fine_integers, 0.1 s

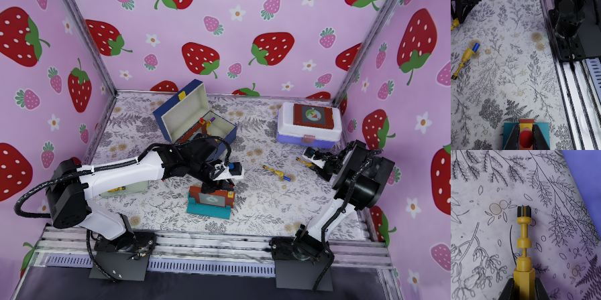R 334 -399 26, 48 36 -80, 83 -49 27, 18. L 150 -52 185, -7 -73 -68, -99 11 -1, 11. Camera -194 -42 911, 56 1 -83, 4 -100 1
33445,-39876,2626,-24796,-15587,-9747,1773,14952,-5195,18480,16255,-18177,7164,1113

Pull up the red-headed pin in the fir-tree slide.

34889,-40479,3915,-24751,-16179,-10814,0,14934,-5168,18453,16261,-18178,7152,0
